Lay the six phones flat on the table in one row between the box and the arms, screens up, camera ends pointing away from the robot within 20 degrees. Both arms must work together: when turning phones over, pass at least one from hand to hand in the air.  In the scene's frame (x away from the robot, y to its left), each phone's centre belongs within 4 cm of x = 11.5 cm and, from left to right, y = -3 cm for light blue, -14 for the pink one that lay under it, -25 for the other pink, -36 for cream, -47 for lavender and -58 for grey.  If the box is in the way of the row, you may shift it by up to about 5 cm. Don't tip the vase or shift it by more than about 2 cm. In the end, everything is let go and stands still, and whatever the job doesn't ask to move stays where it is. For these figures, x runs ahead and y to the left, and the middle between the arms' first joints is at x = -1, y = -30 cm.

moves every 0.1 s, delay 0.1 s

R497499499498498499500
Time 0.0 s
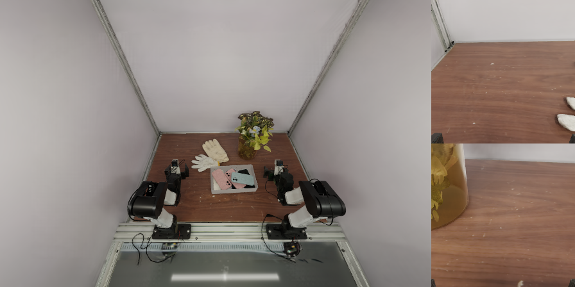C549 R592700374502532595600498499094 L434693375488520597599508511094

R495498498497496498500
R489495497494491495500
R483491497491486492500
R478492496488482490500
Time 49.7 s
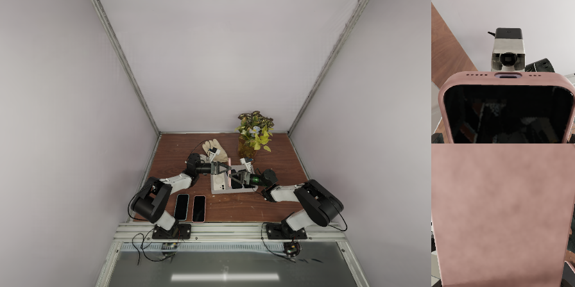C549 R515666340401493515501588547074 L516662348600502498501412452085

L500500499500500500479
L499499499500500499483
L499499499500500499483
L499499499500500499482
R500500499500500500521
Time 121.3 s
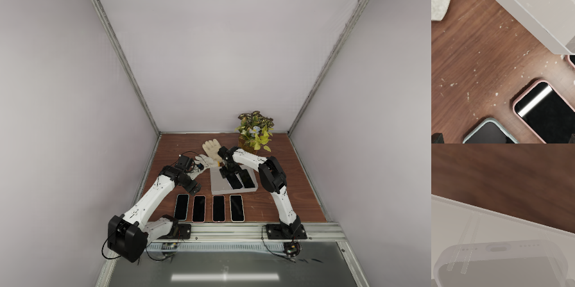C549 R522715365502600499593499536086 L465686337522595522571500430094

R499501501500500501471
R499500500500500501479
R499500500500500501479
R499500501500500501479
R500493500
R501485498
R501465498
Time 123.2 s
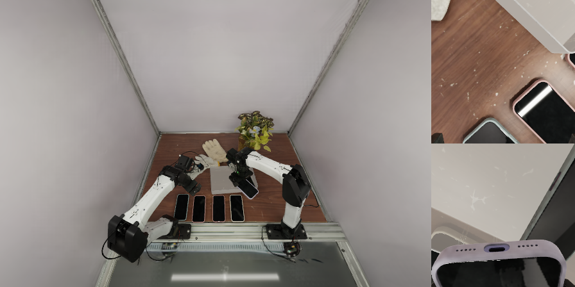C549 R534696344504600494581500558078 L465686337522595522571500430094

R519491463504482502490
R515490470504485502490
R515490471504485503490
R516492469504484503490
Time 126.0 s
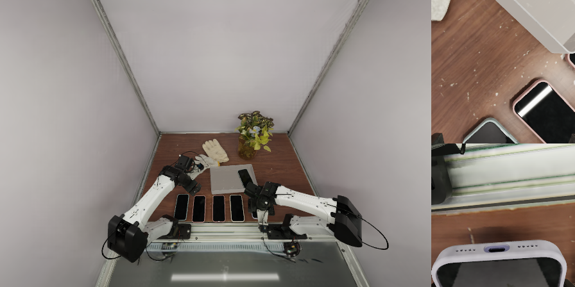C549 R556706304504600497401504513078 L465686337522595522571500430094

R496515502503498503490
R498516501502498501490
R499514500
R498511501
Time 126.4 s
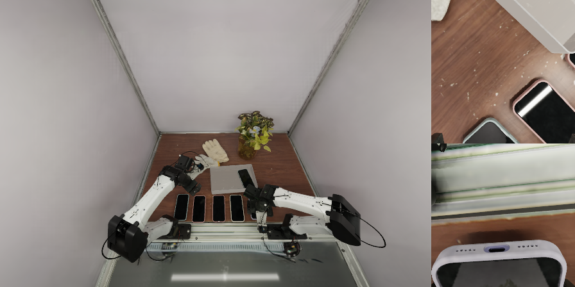C549 R555712305503600497401503513078 L465686337522595522571500430094

R499509501502499501490
R500507500
R501507499
R501508499
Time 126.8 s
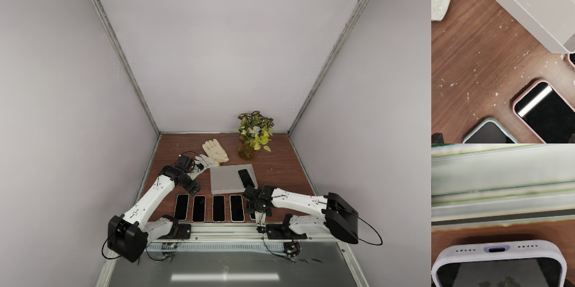C549 R555715305502600498401502513078 L465686337522595522571500430094

R501508499
R501505499
R501503499
R502502499
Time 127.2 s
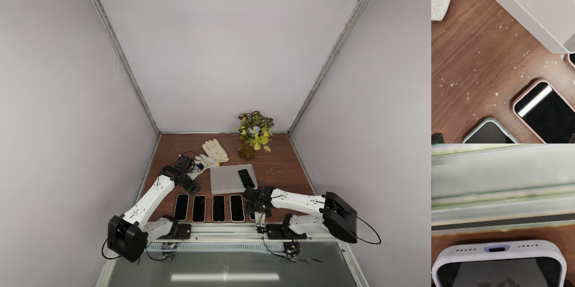C549 R555716305501600498401502513078 L465686337522595522571500430094

R502502498
R502502498
R502502498
R502502498
R502501498
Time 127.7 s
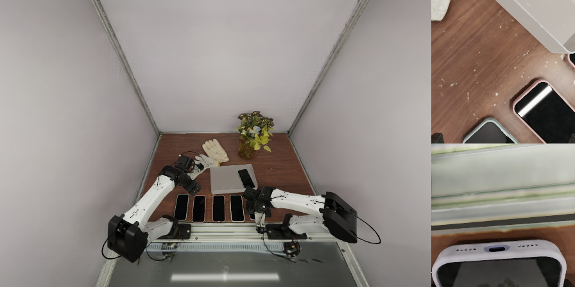C549 R555717305502600499401502512078 L465686337522595522571500430094

R502501498
R502501498
R502501498
R502501498
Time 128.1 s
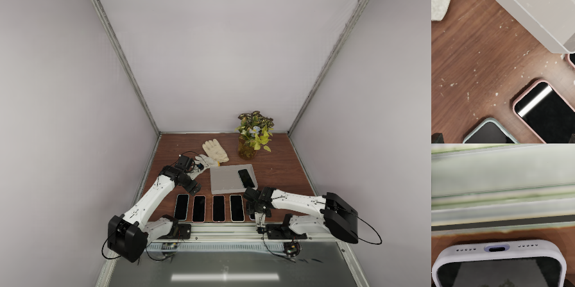C549 R555717305501600500401501512078 L465686337522595522571500430094

R502501498
R502501498499500500517
R502501498499500500517
R501500499499500500515
R498497500
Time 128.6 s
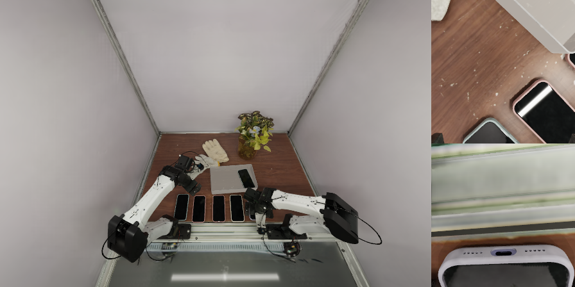C549 R556718305502600499401502512093 L465686337522595522571500430094

R498497501
R498497501
R498489502501500500489
R498481502501500500489
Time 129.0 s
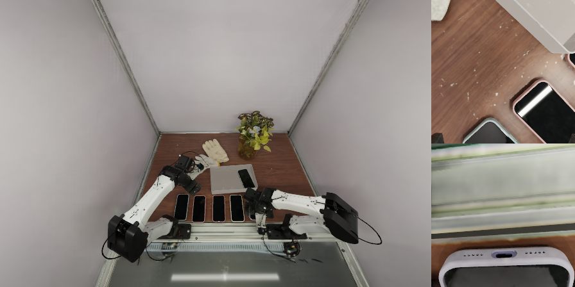C549 R555717305502600499401502512092 L465686337522595522571500430094

R499467503501500500482
R501459502500501500488
R504461501500501498493
R505465509499505497487
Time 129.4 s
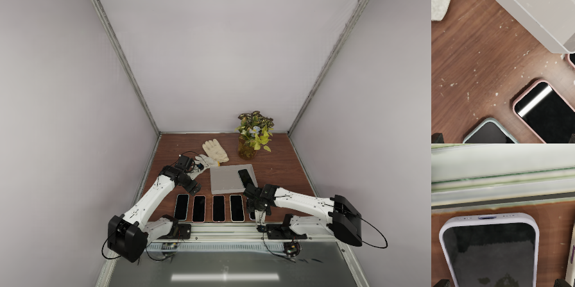C549 R552708307498600501401498512073 L465686337522595522571500430094

R505470517499508497487
R504476519500509497493
R502484526501510498488
R502491532501512498488
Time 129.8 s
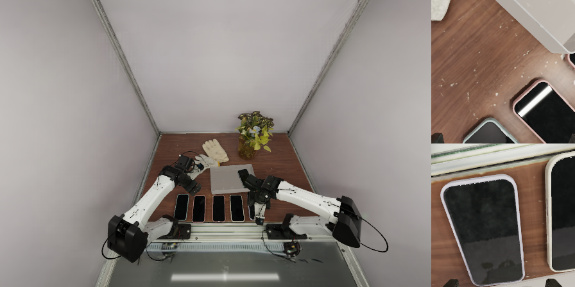C549 R551698312497600503402496519058 L465686337522595522571500430094

R501492542502515499492
R500494532503510499500
R501495533504509500488
R503495538505511500488
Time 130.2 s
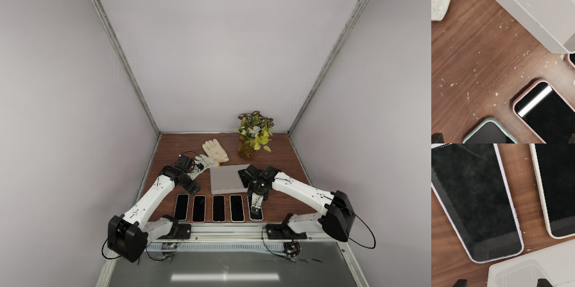C549 R551695322497600503405497532046 L465686337522595522571500430094

R503494548506514500493
R502496539506510500500
R504496538506510500487
R508497540506511500487
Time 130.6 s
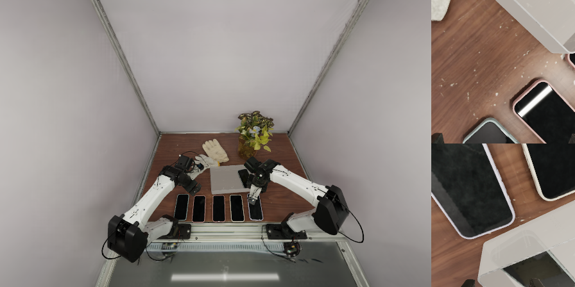C549 R552694333497600506410495543035 L465686337522595522571500430094

R511496549506514500493
R509498540506511500500
R510498539505510499494
R513498540505511499494
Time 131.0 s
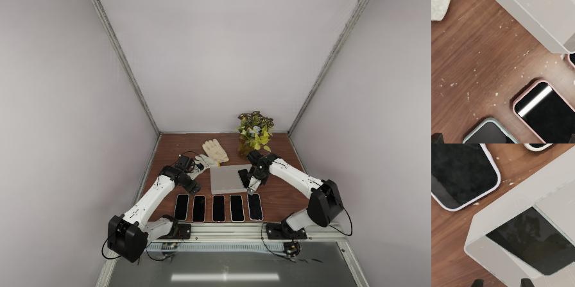C549 R555693344497600510416493553024 L465686337522595522571500430094

R515498544506512499500
R517499539506512499500
R514499533505510499500
R509499523504522501500 L504503505500501500464
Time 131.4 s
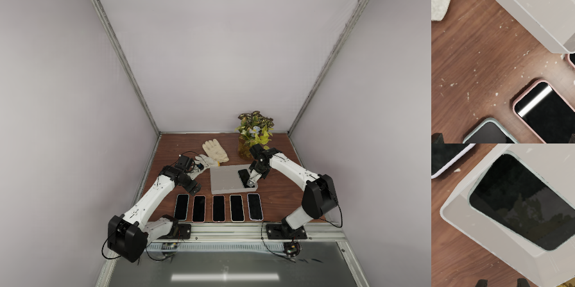C549 R559693354498599513422491562020 L465686337522595522571500430094

R505500517503535504500 L508505510501502500464
R503500510502549506500 L516510521501503500460
R503500508501558508500 L523513531501504499462
R503500508501550507500 L521510531502503499472
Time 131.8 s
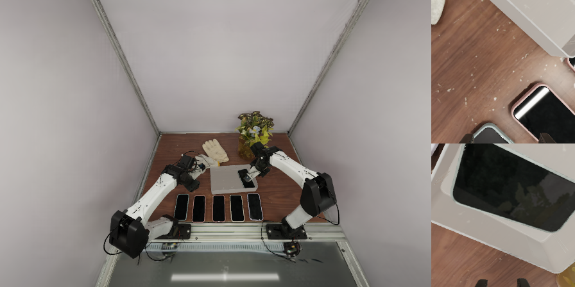C549 R560693357499599514444487582020 L467689338522595520569499428040

R503500508501550507500 L523509534503503498470
R503500508501551507500 L525509535504503498478
R503500508501550507500 L526511535503504498493
R503500507501555508500 L525517532503503498500
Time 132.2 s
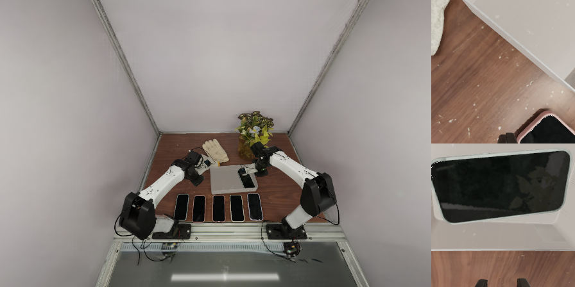C549 R560693357499599514494486599020 L475694349523596519567499425000

R503501507501556508500 L522519527503503498500
R503501507501551507500 L518517521503502498500
R503501506500549507500 L515517516503502498500
R503501506500545506500 L513515513503501498500
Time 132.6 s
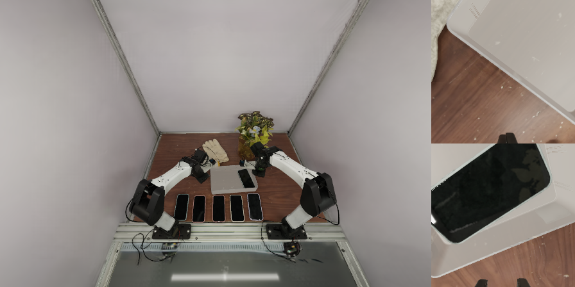C549 R560693357499599514536487592020 L479699354523595518565499424000

R503501506500542505500 L511516509
R503501506501537505500 L508518505
R503500507501528503500 L504517502
R502500507501530504500 L503517500
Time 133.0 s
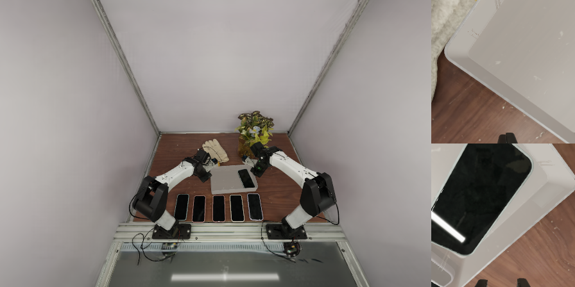C549 R560693357499599514570491571020 L483702357526594522563500423000

R503500507501534504500 L503517499
R502500507501539505500 L504518498
R502500507501537505500 L503518497
R502500508501542506500 L502516498
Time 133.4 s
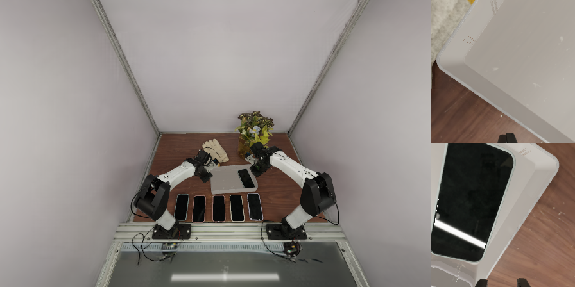C549 R560693357499599513586494550020 L485703357526594522563500423000

R502500508501548507500 L502513498
R502500508502538505500 L500512498
R502500508502526503500 L499511498
R502500508502514501500 L498511498
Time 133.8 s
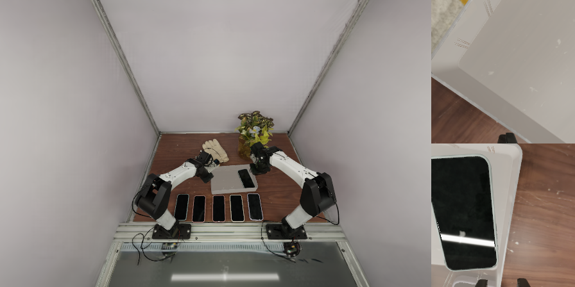C549 R560693357499599513599499516020 L486704357526594522563500423000

R501500508502508500500 L498511498
R501500508502505500500 L497511498
R501500508502504500500 L498511498
R501500507502503500500 L498510498
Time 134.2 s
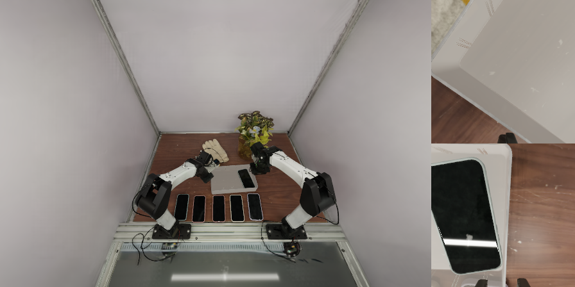C549 R560693357499599513600500509020 L486705357526594522564500423000

R501499507 L499507498
R501498506 L499502499
R501499505
R501499503
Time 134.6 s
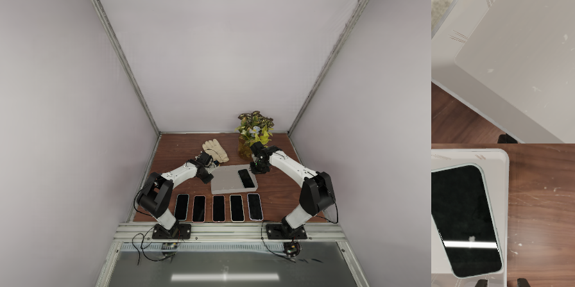C549 R560693358499599514600500506020 L485707357525595520564500423000

hold
hold
hold
R500505506505500500500
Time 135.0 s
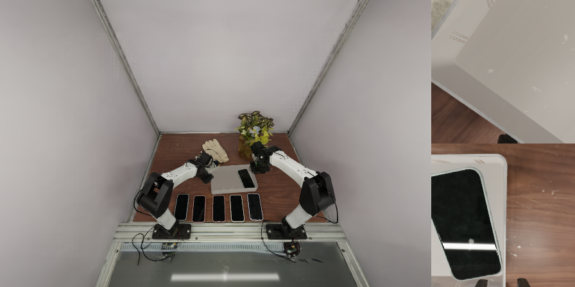C549 R560693359499599515600500506020 L485707357525595520564500423000

R500511513511500500500
R500520517514501500500
R500525517516501501500
R500525516514500502500
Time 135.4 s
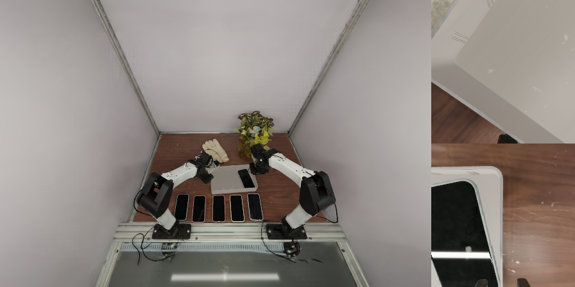C549 R561699361501598521600498505020 L485707357525595520564500423000

R501523514512500503500
R500514511509500502500
R503512509507499502500
R504512506505499501500
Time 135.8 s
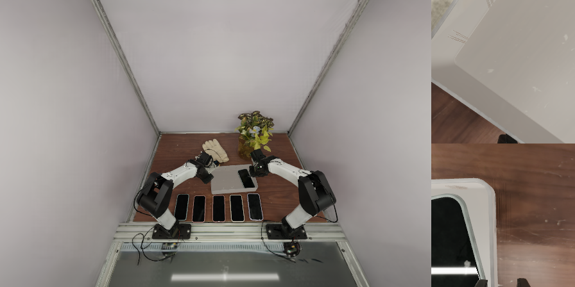C549 R562707364500596529600499504020 L485707357525595520564500423000

R506513502503499501500
R503514500
R502514499
R502515497
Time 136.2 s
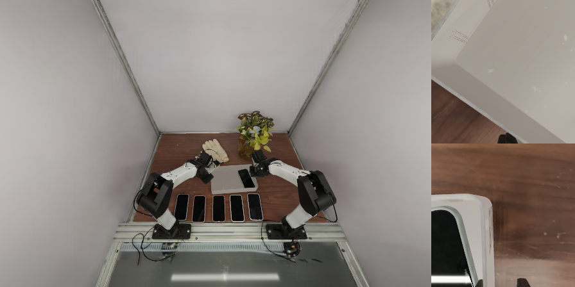C549 R563709366498595533600500504020 L485707357525595521564500423000

R502514496
R502514495
R502514496
R502515495
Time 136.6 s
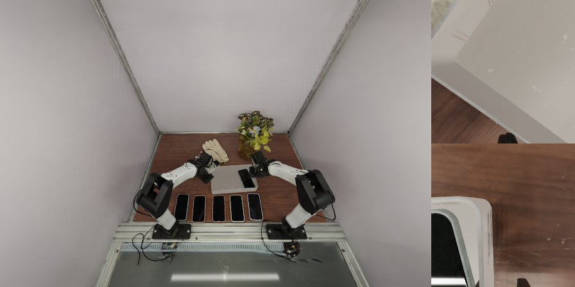C549 R563712366498594533600501504020 L485707356525595520564500423000

R502513495
R502509495
R502507495
R502506495
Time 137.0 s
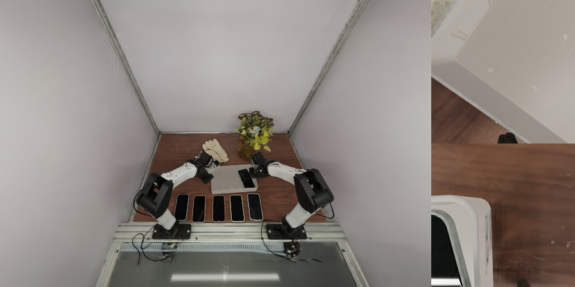C549 R563714366498594533600501504020 L485707356525595520564500423000

R502506495
R502506495
R502505495
R502504496
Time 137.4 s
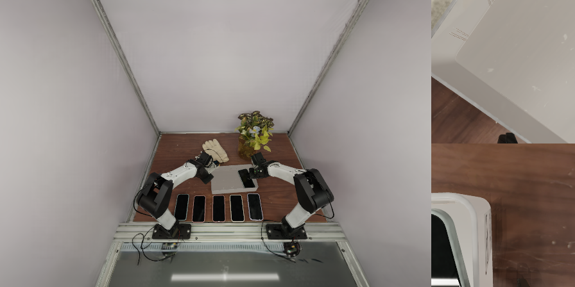C549 R563715366498594533600501504020 L485707356525595520564500423000

R501503497
R501501498
R501501498
R501501498
hold
R501501498
R501501498
hold
R499500499499500499513
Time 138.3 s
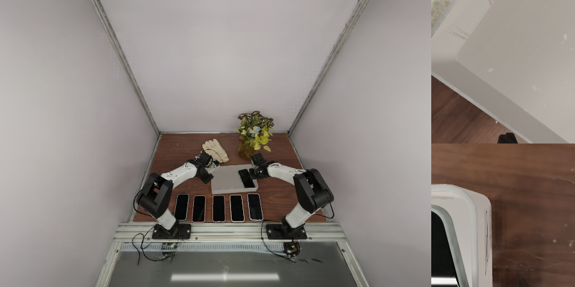C549 R563715365498595533600500505020 L485707356525595520564500423000

R497500499499500499513
R493500500500500500522
R489498502501500501514
R485497502501500502522
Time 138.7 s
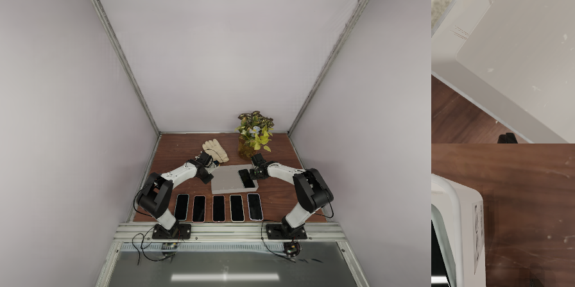C549 R564716365501595532600497504041 L485707356525595520564500423000

R480498501500499503515
R477498501500499504522
R475498501499498505514
R476499500499498505508
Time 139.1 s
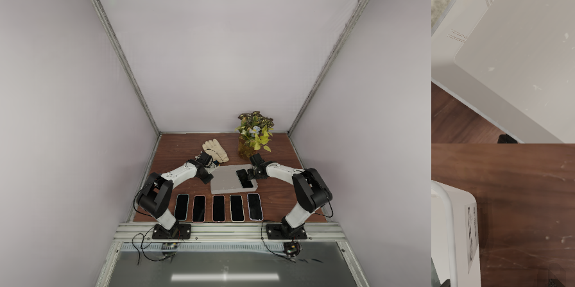C549 R564716365504594533600494503068 L485707356524595520564500423000

R477499500499498505500
R480499499499499505500
R482499499499498505500
R483491499499498505500
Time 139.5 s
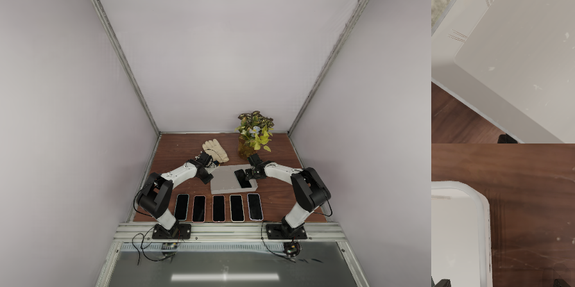C549 R562715365505594533600494503072 L485707356524595520564500424000

R483482499499498506500
R483464499498498505500
R483448501499498506500
R478445500496496505510
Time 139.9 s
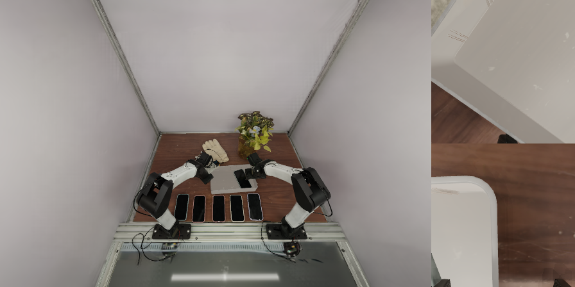C549 R560712365504595530600494503072 L485707356524595520564500424000

R475449497493494504510
R471465491487491502512
R472481486483490500507
R475493483482491499500
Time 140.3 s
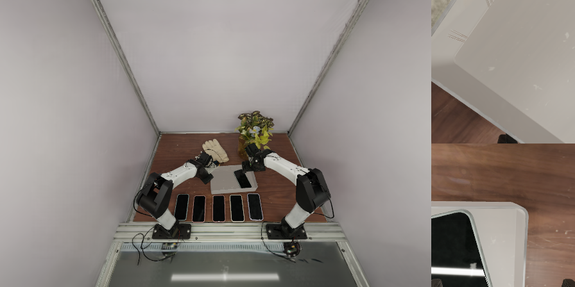C549 R554697368501596527600497508086 L485707356524595520564500424000

R479496483483492499506
R482492486486493501506
R483490490488494502500
R484490492490494502500
